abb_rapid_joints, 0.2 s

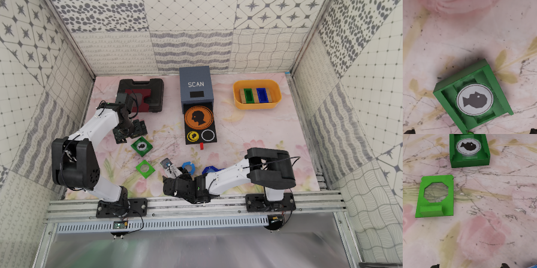R joints 89 102 50 6 37 32, 113 109 78, 61 54 -58, 65 -76 -2, 42. L joints -8 88 62 -56 0 -25, 286 266 94, 12 -4 -99, 30 -95 7, 87. Camera -187 -10 941, 49 -2 -87, -4 -100 0
T_ROB_R: MoveAbsJ [88.8,101.9,50.4,5.8,36.8,32.0], vmax, fine, tool0;
T_ROB_R: g_MoveTo 42.1;
T_ROB_L: MoveAbsJ [-7.7,87.6,61.8,-56.0,0.1,-25.4], vmax, fine, tool0;
T_ROB_L: g_MoveTo 87.1;

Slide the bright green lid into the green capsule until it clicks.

T_ROB_R: MoveAbsJ [90.6,109.0,54.8,12.8,39.2,28.8], vmax, fine, tool0;
T_ROB_R: g_MoveTo 42.3;
T_ROB_L: MoveAbsJ [-7.8,90.0,65.3,-58.7,-0.5,-32.9], vmax, fine, tool0;
T_ROB_L: g_MoveTo 88.2;
